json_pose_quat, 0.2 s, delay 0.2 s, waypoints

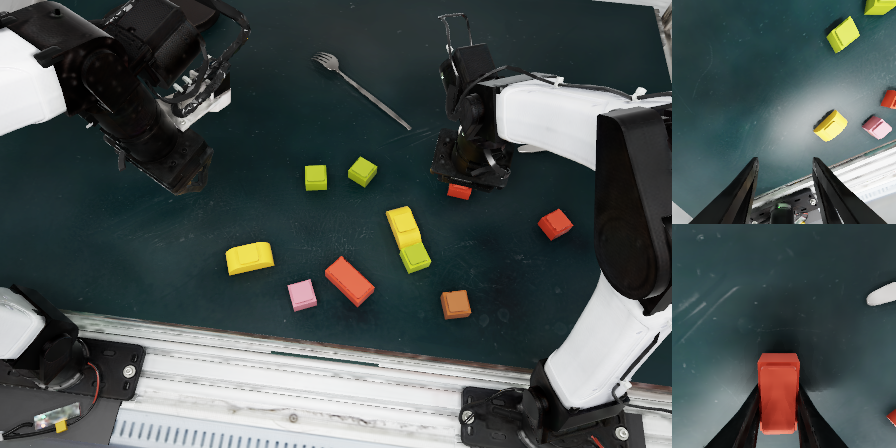R 341 -199 17, 25 -5 -97, -15 -99 2, 31. L 230 175 134, 16 -9 -98, -49 -87 0, 54. Camera -106 -56 700, 45 5 -89, 12 -99 1
{"right": {"position": [0.341, -0.199, 0.017], "rotation": [0.017, 0.989, -0.074, 0.128], "gripper": 0.031}, "left": {"position": [0.230, 0.175, 0.134], "rotation": [0.022, 0.963, -0.254, 0.091], "gripper": 0.054}}

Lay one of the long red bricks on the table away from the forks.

{"right": {"position": [0.342, -0.198, 0.022], "rotation": [0.015, 0.990, -0.072, 0.121], "gripper": 0.052}, "left": {"position": [0.229, 0.176, 0.133], "rotation": [0.019, 0.962, -0.259, 0.087]}}
